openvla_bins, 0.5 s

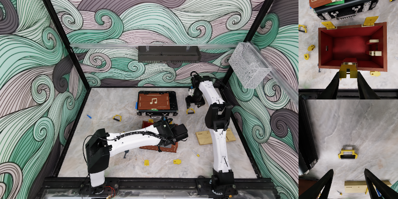R 309 52 1007, 0 66 75, 99 -8 7, 73. L 55 215 768, -5 25 97, 98 18 1, 40. Camera 871, 0 -65 -76

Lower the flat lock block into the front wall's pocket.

128 128 128 128 128 128 203 127 129 128 128 128 128 0
